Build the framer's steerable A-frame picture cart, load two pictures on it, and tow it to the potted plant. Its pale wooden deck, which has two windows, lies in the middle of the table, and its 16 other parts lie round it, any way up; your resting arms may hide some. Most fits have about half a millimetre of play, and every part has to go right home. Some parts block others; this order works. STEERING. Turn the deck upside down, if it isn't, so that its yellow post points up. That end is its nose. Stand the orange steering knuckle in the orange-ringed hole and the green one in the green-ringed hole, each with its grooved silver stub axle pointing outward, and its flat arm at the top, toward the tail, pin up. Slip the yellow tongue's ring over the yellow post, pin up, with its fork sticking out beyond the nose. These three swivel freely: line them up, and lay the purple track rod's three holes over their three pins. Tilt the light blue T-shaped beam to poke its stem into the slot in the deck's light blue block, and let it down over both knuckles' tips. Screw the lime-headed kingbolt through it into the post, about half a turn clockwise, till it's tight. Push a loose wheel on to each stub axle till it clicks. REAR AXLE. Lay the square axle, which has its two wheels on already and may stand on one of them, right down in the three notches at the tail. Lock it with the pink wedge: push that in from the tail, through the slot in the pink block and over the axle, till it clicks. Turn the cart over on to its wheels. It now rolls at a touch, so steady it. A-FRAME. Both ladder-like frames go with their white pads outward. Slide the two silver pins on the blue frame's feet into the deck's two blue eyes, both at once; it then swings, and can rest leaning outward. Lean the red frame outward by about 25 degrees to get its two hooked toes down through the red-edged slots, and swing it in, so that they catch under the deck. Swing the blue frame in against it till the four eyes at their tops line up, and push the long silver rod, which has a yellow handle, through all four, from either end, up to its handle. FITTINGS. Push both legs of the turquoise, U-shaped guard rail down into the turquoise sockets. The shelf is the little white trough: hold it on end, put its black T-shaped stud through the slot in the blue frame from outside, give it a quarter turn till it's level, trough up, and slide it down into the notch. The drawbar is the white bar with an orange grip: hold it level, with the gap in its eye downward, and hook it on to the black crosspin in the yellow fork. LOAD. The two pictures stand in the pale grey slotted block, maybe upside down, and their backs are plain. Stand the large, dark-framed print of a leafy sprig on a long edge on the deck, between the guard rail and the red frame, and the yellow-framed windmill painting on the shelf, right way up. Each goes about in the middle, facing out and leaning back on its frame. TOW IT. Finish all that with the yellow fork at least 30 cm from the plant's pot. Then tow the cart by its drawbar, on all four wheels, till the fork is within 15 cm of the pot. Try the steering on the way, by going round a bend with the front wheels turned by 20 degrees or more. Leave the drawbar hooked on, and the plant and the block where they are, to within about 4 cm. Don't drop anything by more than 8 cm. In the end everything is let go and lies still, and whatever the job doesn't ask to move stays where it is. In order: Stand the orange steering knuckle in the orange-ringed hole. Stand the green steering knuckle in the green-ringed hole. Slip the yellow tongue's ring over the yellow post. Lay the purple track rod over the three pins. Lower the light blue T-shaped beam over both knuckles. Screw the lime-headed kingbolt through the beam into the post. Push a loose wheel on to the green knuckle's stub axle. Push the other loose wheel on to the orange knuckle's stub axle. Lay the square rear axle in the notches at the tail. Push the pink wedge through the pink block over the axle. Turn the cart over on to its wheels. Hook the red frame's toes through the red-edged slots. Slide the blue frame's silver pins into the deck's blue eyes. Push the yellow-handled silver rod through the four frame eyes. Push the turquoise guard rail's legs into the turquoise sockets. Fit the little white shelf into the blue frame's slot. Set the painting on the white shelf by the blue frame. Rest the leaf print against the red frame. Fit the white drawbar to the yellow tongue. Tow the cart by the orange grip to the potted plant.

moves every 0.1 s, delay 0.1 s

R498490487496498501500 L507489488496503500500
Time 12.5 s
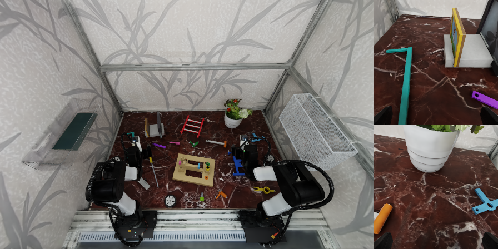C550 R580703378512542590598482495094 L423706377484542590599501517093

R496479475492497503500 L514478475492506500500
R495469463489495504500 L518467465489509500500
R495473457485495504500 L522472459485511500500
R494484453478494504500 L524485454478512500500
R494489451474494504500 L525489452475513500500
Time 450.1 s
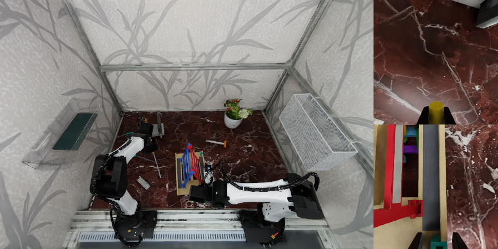C550 R520700315496586551600501506030 L445701375506592538591480535013

R503487486496499499500 L546444548509505463490
R503478481497499499500 L551450548508508459490
R503472478497499500500 L555450547509511456490
R506462470502500506500 L559450545510516454490
R511455465507502510500 L561448544511519453490
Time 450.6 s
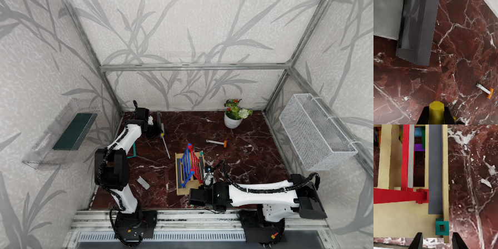C550 R519693309493586550600504507030 L461686393549575544573437526013

R493454475513504517495 L566446539511522455490
R472455493518507522495 L571443535511524458490
R455466516516508518494 L576439528510519469490
R444475528513507513500 L581435522508514480490
R450484535507504508500 L566447505507509488490
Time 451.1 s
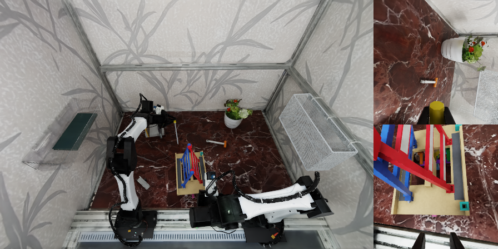C550 R508677305477573565597525506023 L484674407582545535544411510013

R460488538504501504500 L544462495505505492490
R477493525503498501500 L519482493502502495490
R485495511502496500500 L504484497502500496490
R491499501501496499500 L501478500505500497490
R493501498500496498500 L502476501506500497490
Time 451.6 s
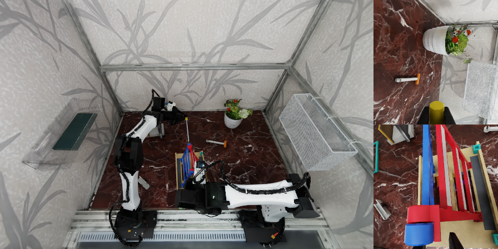C550 R500674315477569569596529503023 L496671406586541531540409510013

R495501498500497498500 L501476500506500497490
R495501498500497498500 L501477500507501497490
R495501498 L501478499506501498490
R496500498 L501483499505501498490
R498500498 L501490499503501499490
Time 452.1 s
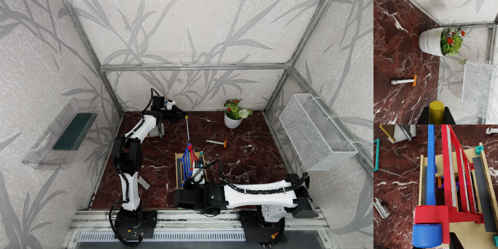C550 R499674315477569569596527505023 L496666406586539533539408506013

R499501498 L501496500
R499501498
hold
hold
R498501498
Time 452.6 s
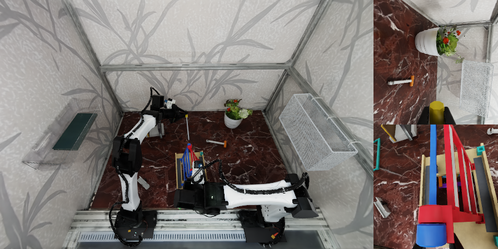C550 R499674315477569568596527506023 L496665406587537533538408504013

R496501498499499499500
R496503500
R498505503
R500506506
R500507507
R501508506
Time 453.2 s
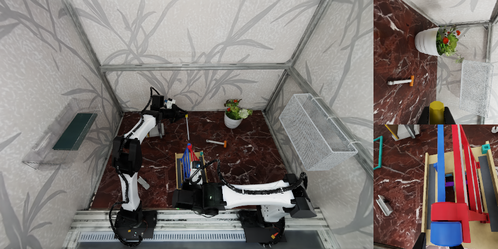C550 R497674315475569568596528508023 L496665406587537533538408504013

R502508506
R504509505
R505509505 L500502500
R505509504 L500502500
R505508504 L500502500
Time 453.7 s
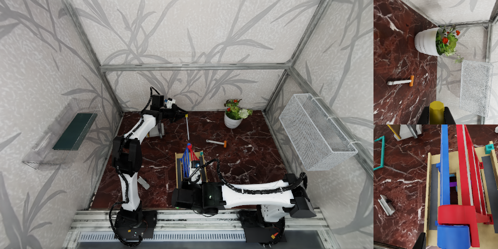C550 R496675315474569567596528508023 L496664406587537533538408504013

R505507504
R503504502
R501502500
L500502501
hold
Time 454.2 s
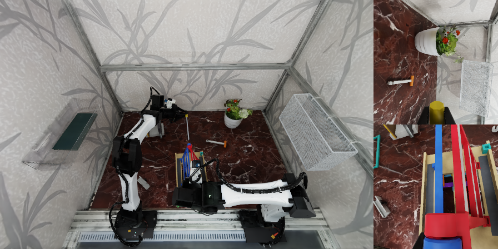C550 R497677316476570567596526507023 L496664406587537533538408504013

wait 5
L500502500
L500502500
L500502500
L500502500
L500502500
L500502500
L500502500
L500502500
hold
hold
hold
hold
R500499501500501501493
R500499501500501501493
R500499500500500501488
R500499500500500500490
R500500500500500500492
R500500500500500500494
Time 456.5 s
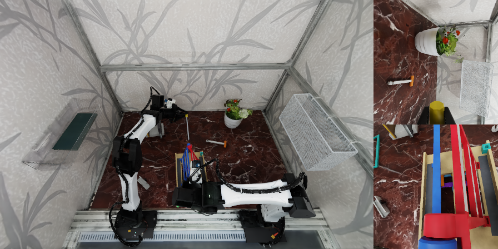C550 R497677316476570567596526507007 L496664406587537533538408504013

R500500500500500500495
R500500500500500500495
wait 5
L500501498
L500501497
L499500495
L499498495
L499494494
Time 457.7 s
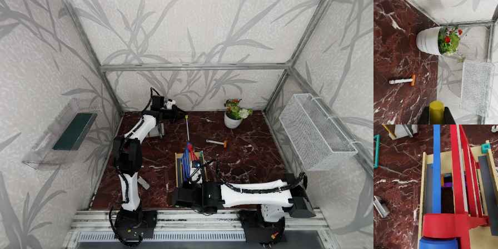C550 R497677316476570567596526507007 L496666405587538532539408505013

L499491494
L499488493503499499490
L499485493504499499490
L499481492505499499490
L499476493506499499490
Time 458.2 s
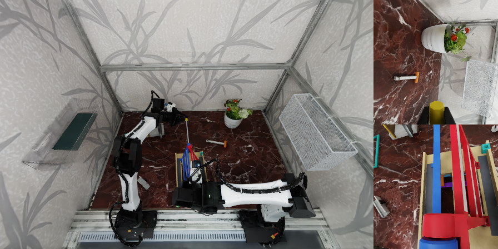C550 R497677316476570567596526507007 L496671403586540530540409509013

L499474493507499498490
L499475493507499498490
L499477492506499499490
L499477493505498499490
L499477494505498499490
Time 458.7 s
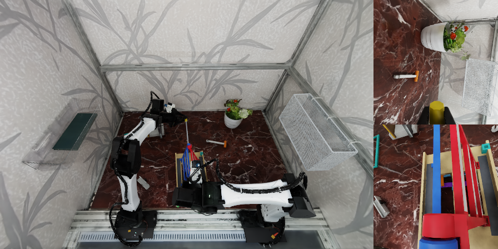C550 R497677316476570567596526507007 L495670401586539531539408508013

L500478495505498499490
L499479497505499499490
L500480498505499499490
L500480496505499499490
L500480495505499499490
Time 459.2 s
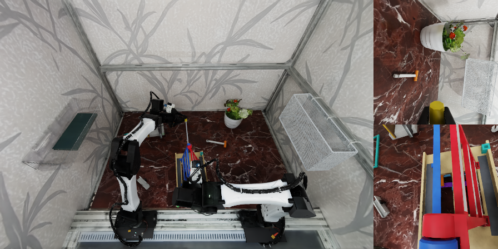C550 R497677316476570567596526507007 L495669401586539532539408507013

L500482494504499499490
L500485495503499499490
L500488495
L499489495
L499488496503498499490
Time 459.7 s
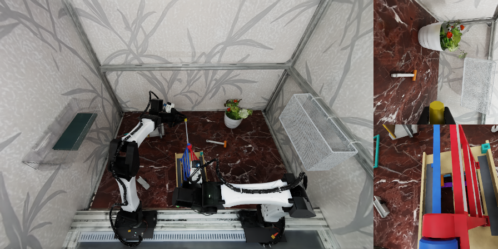C550 R497677316476570567596526507007 L495667400586538532539408506013

L500488496503499499490
L500489496
L501489496
L501489496
L501490496
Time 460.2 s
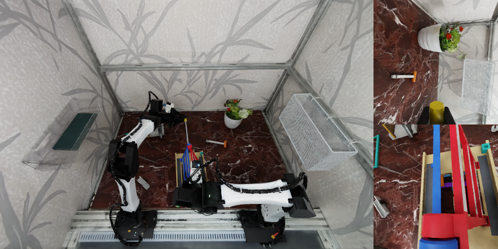C550 R497677316476570567596526506007 L494666400586538535539408505013

L501492496
L502495496
L502499496
L502502497
L501504499
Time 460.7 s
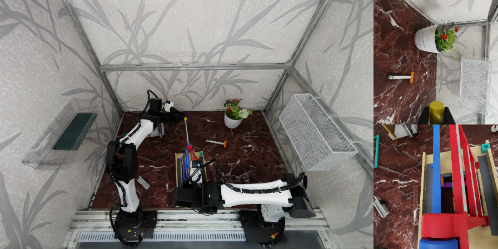C550 R497677316476570567596526506007 L495663399586536535538407503013

L501503499
L500503500
L500503500
L500502500
L500502500
L500502500
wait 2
L501501497
L501501494
L501502493
L501499491
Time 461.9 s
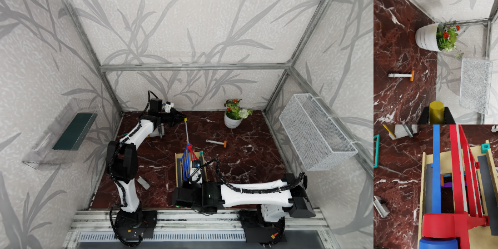C550 R497677316476570567596526507007 L495665398586537534538408507013

L502495490
L502494491504501501490
L502494491504500501490
L502495488503501501490
L503496487
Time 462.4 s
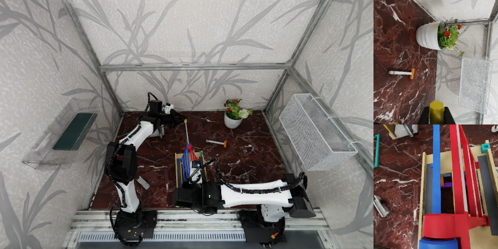C550 R497677316476570567596526507007 L494665396586537535537407506013

L504498484
L505499483
L505500483
R500499502 L506501481
R500499502 L507502479499503501490
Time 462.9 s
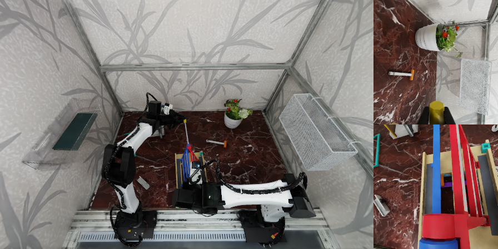C550 R497677316476570567596526507007 L494664395585536538537407504013

R500500503 L500500500500500500490
R500499504 L500500500500500500490
R500499504
R500499503
R500500503 L504502499499502500490
R501500503500500502494 L507503499499503500490
R502500503 L509504499498504500490
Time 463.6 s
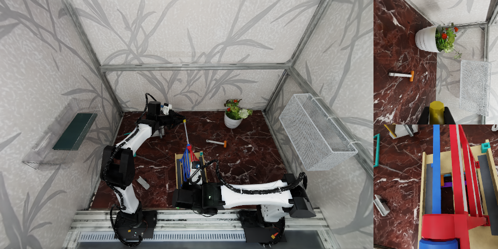C550 R497677316476570567596526507007 L493663395585536540537407503013

R502500503 L511506499497505500490
R502500501500500503494 L511506498497506500490
R502500500 L512506496497506500490
R502500500 L510505495498505500490
L508503496499504500490
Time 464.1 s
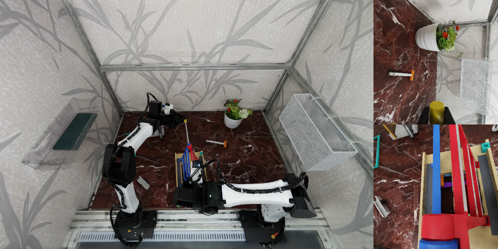C550 R498677316475570567596527507007 L495664395585537537538408504013

L507503497499504500490
L506502497499503500490
L505502498
L503501501
R501500498 L501501503
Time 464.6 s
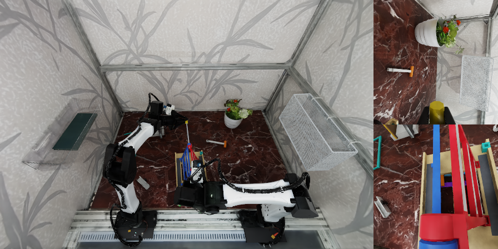C550 R498677317474569567596528507007 L496665393587537533538408504013

R501500498 L500500504
R501500498 L499499504
L498499504
L498499504
L498499503
L499499503
L499499503
L499499503
L499499502
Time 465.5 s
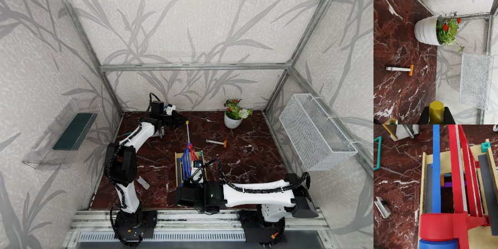C550 R498677317474569567596529507007 L497665393587537532538407504013

L499499502
L499499502
L499499502
hold
L499499494502499500490
L499499487
L500500479
L499500474
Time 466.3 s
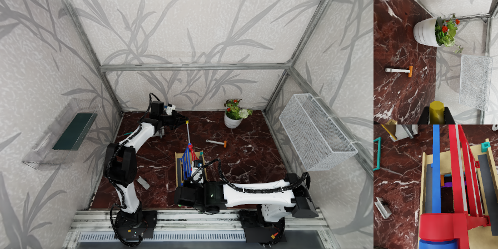C550 R498677317475569567595529506007 L497665393587536534537407504013

L501500471
L502501470
L503502469
L503502469
L502502469
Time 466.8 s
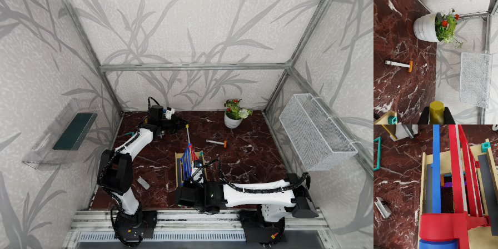C550 R498677317474569567595529506007 L497664384586536535537407503013

L502502469
L501502477
L501502479
L500502481
L500502479
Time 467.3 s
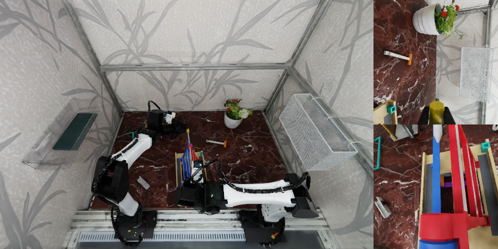C550 R498677317474569567595529506007 L498664378587536535537407502013

L501503481
L501503483
L500503484
L500503483
L500503481
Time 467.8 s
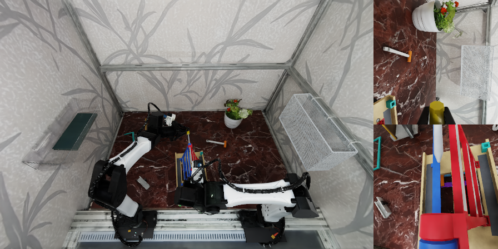C550 R498677317474569567595529506007 L498664375586536535538407502013

L500503482
L500503485
L500503489
L499503491
L499503491
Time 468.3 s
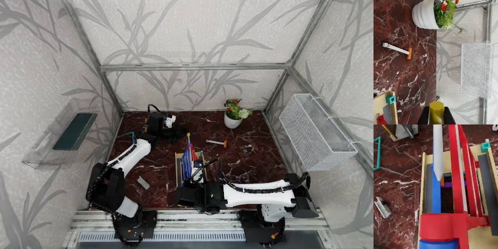C550 R498677317474569567595529506007 L498664372586536535538407502013

L499503491
L499502491
L500503492
L499502495
L499502497
L499502498
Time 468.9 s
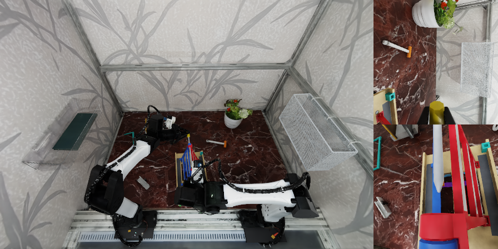C550 R498677317474569567595529506007 L498664370587536535538407502013

L499502498
L500502498
L500502499
L500502499
L500502499
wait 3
L500502496
L501502493
L501502493
L501501493
L501501493
L501501494
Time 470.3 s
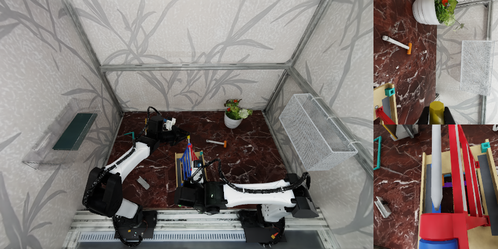C550 R498677317474569567596529507007 L499664367587536534538407503013

L501501494
L501501494
L501501494
L501501493
L502501493
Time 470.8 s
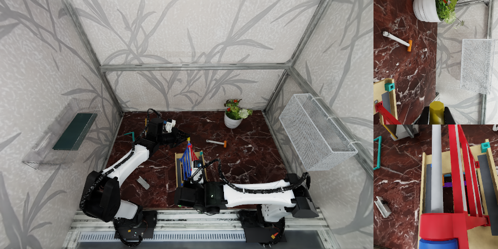C550 R498677317474569567596529507007 L499664364587537534538407504013

L502501494
L501501494
L501501493
L502501494
L502501493
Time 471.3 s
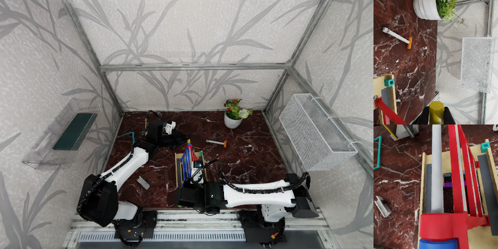C550 R498677316474569567596529507007 L499664361586537534538407504013

L502501493
L502501494
L501501497
L501501499
L502501499
